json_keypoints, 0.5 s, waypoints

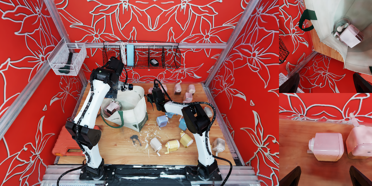R 541 -55 78, 85 9 -52, 11 -99 0, 83. L 390 232 317, 51 21 -83, -86 5 -51, 91. Camera -135 67 880, 65 0 -76, 0 -100 0
{"right": {"points": [439.1, -65.7, 139.8, 535.5, -3.3, 77.5, 546.8, -106.1, 77.9]}, "left": {"points": [328.2, 206.8, 417.2, 342.3, 234.5, 288.7, 437.3, 228.7, 345.8]}}

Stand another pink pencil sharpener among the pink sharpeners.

{"right": {"points": [439.2, -65.7, 140.1, 535.5, -3.5, 77.7, 546.9, -106.0, 78.1]}, "left": {"points": [360.5, 178.7, 313.1, 341.9, 253.2, 205.3, 441.7, 203.7, 211.6]}}
